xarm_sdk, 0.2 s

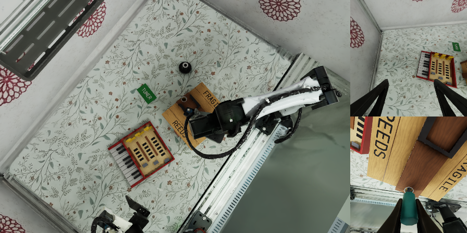R 175 -66 151, 0 1 -100, 17 -99 -1, 24. L 270 330 227, 76 -7 -64, -10 -100 -1, 89. Camera 219 106 985, 11 -15 -98, -81 -59 0
right.set_servo_cartesian([174.9, -65.6, 151.1, -179.4, 0.0, 9.8])
right.set_gripper_position(217)
left.set_servo_cartesian([269.9, 330.1, 227.2, -179.5, -50.0, -6.0])
left.set_gripper_position(813)

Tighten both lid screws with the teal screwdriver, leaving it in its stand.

right.set_servo_cartesian([176.4, -66.6, 149.2, -179.7, 0.4, -23.1])
right.set_gripper_position(115)
left.set_servo_cartesian([269.9, 329.9, 227.0, -179.5, -49.9, -6.0])
left.set_gripper_position(817)
